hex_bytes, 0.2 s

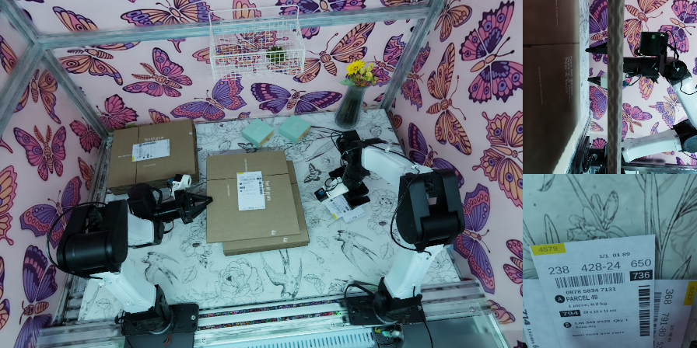R 251 824 429, 1 100 -1, -38 1 92, 94. L -173 747 376, 96 4 28, 3 -100 3, 6. Camera 876, -2 85 53, 100 3 0

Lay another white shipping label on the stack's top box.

7D27EA83C7FE7F777C00F8047FF802800800800FFF
